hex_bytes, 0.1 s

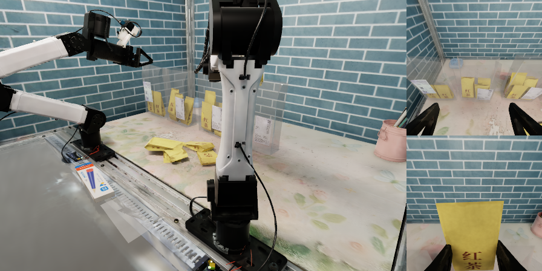R 159 91 802, 69 7 72, 72 -2 -69, 53. L -226 86 933, 65 27 71, 74 0 -68, 89. Camera 377, 0 39 92, 100 0 0

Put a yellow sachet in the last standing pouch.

7D67F48028077F27E69468008008008008008000A9
